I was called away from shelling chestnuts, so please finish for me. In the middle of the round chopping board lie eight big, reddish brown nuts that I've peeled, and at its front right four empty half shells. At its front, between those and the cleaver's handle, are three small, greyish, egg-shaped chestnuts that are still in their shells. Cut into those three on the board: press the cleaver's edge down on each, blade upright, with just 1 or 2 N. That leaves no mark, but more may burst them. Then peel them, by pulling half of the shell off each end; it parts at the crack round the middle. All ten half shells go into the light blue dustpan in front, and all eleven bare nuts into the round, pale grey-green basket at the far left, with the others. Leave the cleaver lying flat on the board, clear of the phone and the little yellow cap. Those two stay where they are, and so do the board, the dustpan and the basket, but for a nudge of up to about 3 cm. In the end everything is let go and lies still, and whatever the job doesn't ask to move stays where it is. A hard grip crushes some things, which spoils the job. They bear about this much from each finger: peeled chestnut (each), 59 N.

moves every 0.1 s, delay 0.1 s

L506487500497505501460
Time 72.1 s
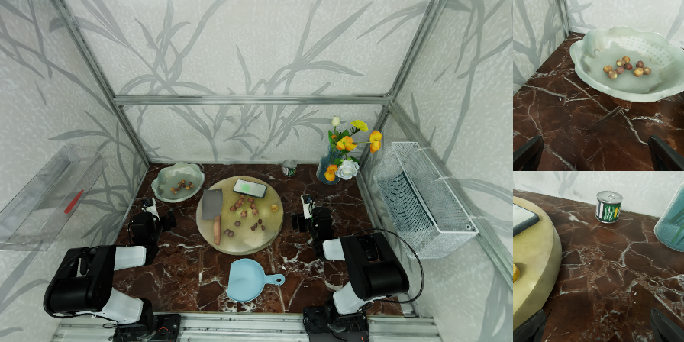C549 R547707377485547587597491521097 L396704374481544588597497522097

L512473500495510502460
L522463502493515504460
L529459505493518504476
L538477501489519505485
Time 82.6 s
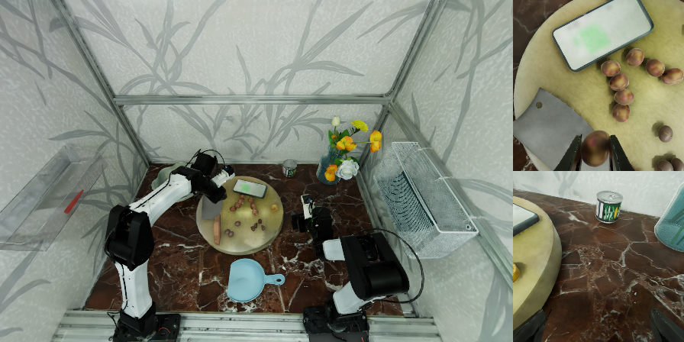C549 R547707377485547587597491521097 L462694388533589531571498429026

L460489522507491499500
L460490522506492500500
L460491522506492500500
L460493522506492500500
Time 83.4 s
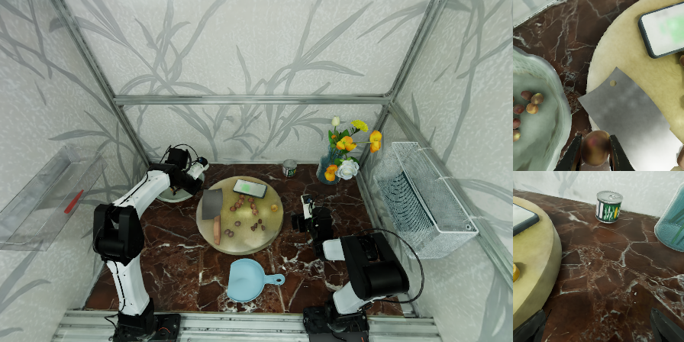C549 R547707377485547587597491521097 L436694400526587541583502444026

R500485499 L465499525505493499500
R500470499 L469496523505494499500
R500455499 L473495521505494500500
R500461502 L483493517505497500500
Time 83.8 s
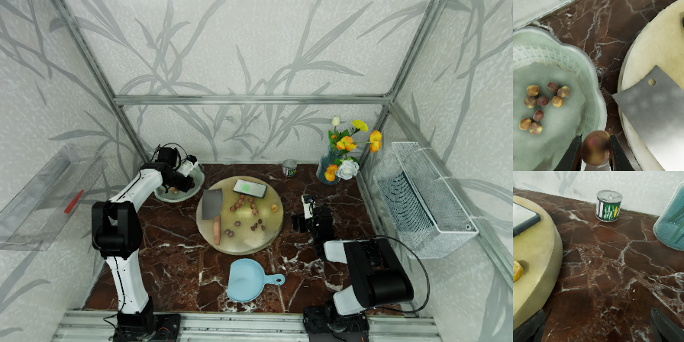C549 R548703376486548587597491521097 L424696405522587544587502452026

R491476498493496496460 L478495520505496500500
R482493492483492492460 L470497522504494500500
R474497488478489489460 L462503526504492500500
R470495484478487487469 L459509525504491500500
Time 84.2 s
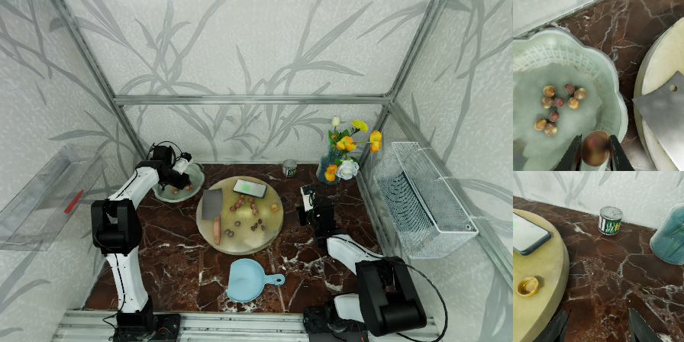C549 R543693377482553583596490528050 L416697411519586547590503457026

R471502479476487486477 L471519518504491500500
R473508476475487485492 L483526514504491500500
R475511476474487484500 L493519510504493500500
R476514476474487484500 L495512507503495500500
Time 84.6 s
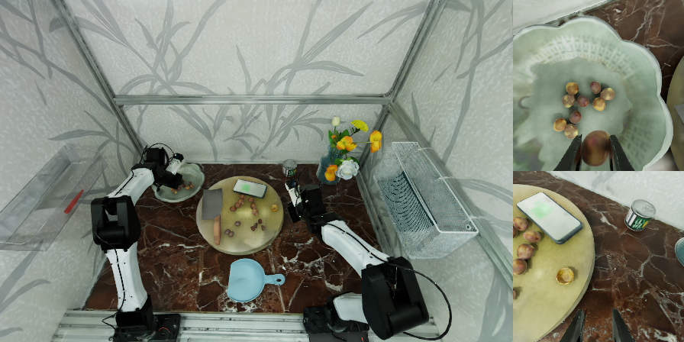C549 R531690374477570568589486544028 L409704413516586549593503464026

R476514475474487484500 L497504507503496501500
R476512475475487484500 L497500506503497501500
R476510475475487484500 L497501504502497501500
R477508475475487483500 L497502503
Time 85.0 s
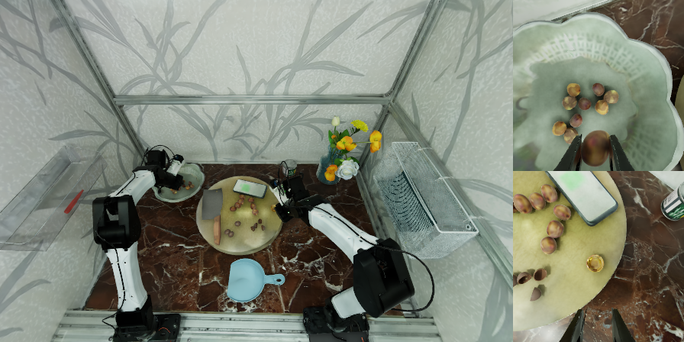C549 R522691370479584550581486558028 L408705415515585551594504465026

R478508474475487483500 L498512501496498500500
R478509473475487483500 L499521500491499500500
R480512471475487483500 L499530500486500500500
R483513472476487484500 L499530498484500500500
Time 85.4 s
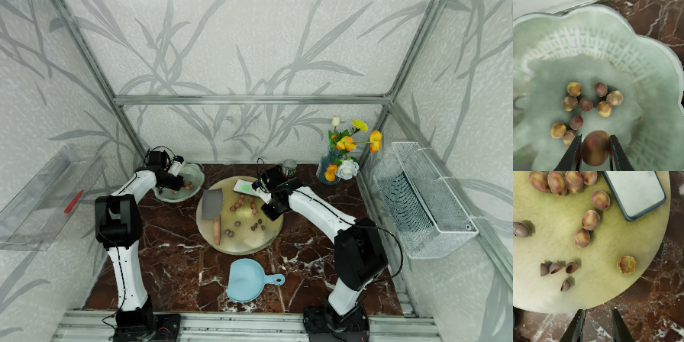C549 R510693366486595526569490572028 L408711416514587547594503467026

R492511475481491487500 L500520495487500500500
R497511478482492488500 L500508492491500500500
R499511480484492489500 L501499493495500500500
R497511484485492490500 L501495496
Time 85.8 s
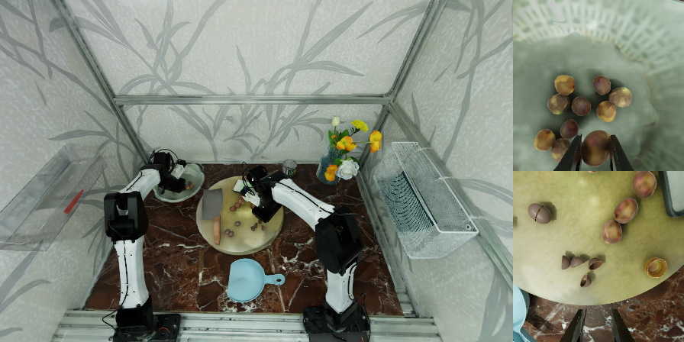C549 R505696362495599511562495578028 L407717415514592538594499467026

R497512484486492491500 L501495499
R500511485489494493500 L501495499499500500514
R502509488492496496500 L501494499499500500511
R503509490494497497500 L501495500499500500507
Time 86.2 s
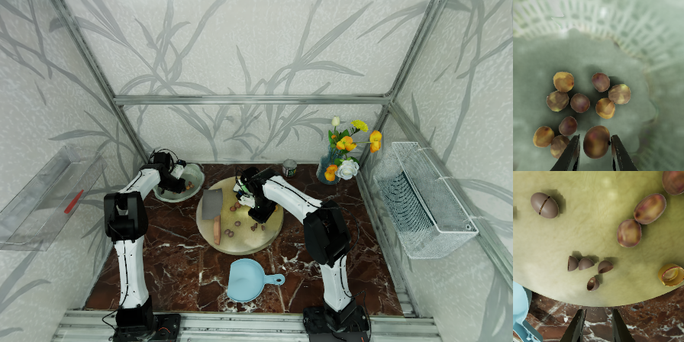C549 R504699361500600503558497582028 L407716415514592537594499467037

R503510491495498498500 L501497499
R503512490495498498500
R504512490494498498500 L501503498
R502509491495498498500 L501502499
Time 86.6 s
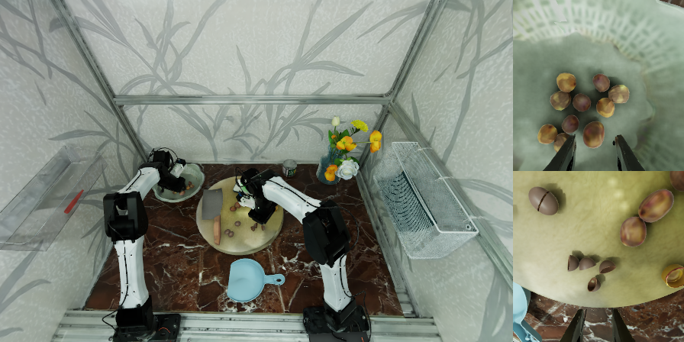C549 R504701360500600502557498582028 L407715415514592537594499467037

R501506493496498498500 L501502500
R502506492495499498500
R502506492495499498500
R502506492495499498500
R502506492496499498500
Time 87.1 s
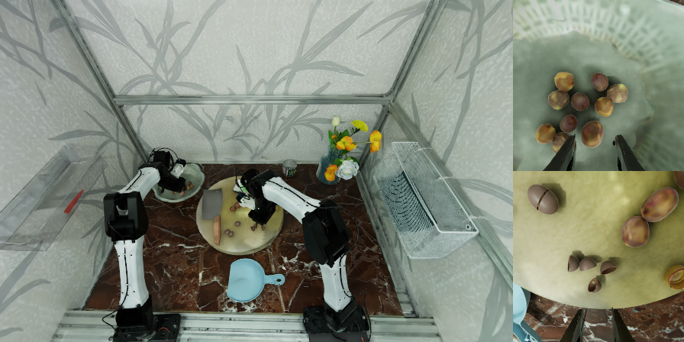C549 R504702360500600502557498582028 L408715415514592536594499467037

R502504494497499499500
R502501495
R502501496
R501501497
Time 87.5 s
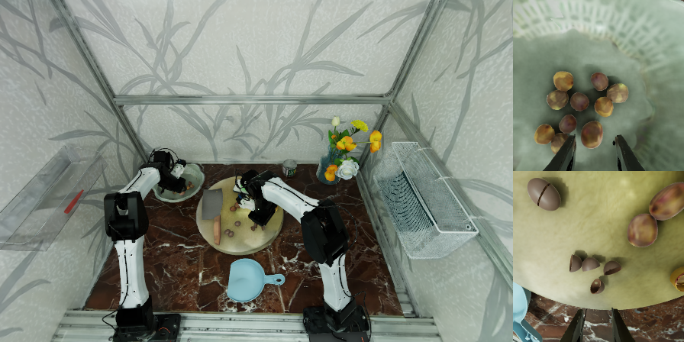C549 R504702359501600500556500583028 L408716414514592536594499467037

hold
hold
hold
hold
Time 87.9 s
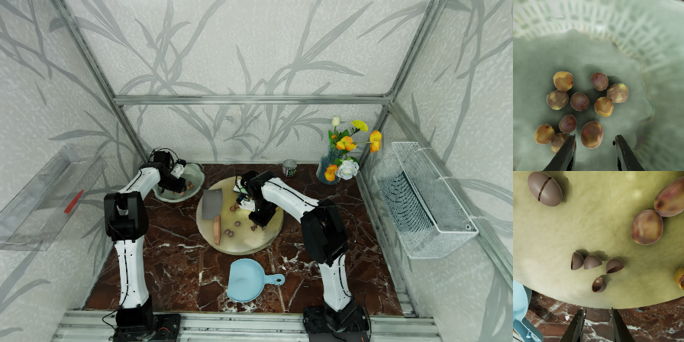C549 R504703358501600499556500583028 L408716414514592536594499467037

hold
R500505501
R500511501
R499515502
R498517504
R496512506
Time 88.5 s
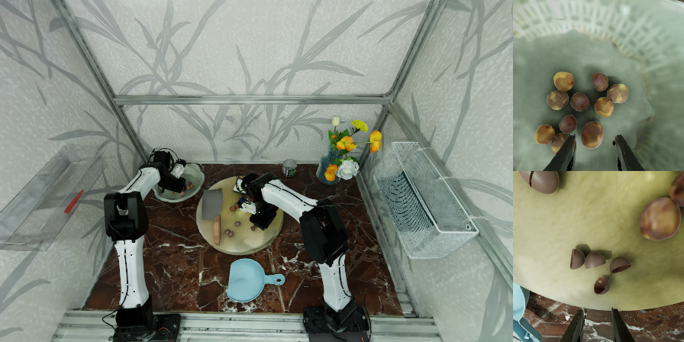C549 R505706357503600497556501583028 L408716415514592536594499467037

R496512507
R496511507
R497511506
R497509505
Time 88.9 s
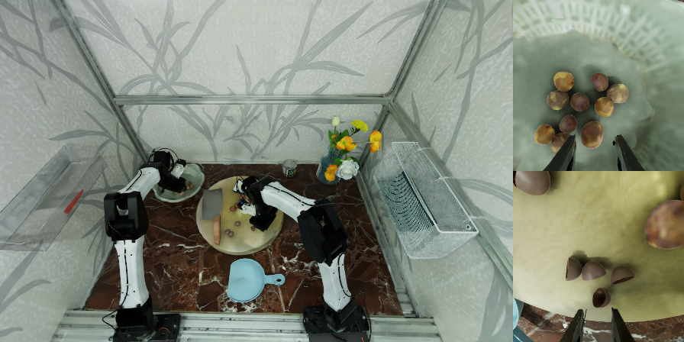C549 R505710357503600497556501583028 L408716415514592536594499467037

R497508506
R497509506
R498510505
R498511504
